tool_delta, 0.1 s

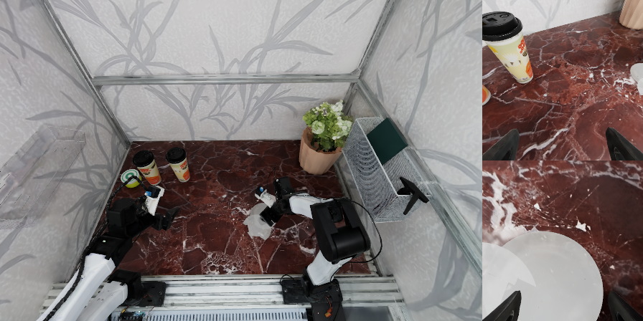R 114 880 430, -32 91 27, 65 1 76, 87. L -279 723 381, 42 48 77, 88 0 -48, 86. Camera 894, -1 77 63, 100 1 0

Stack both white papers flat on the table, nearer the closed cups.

R499502500499500500483 L500500500500500500501
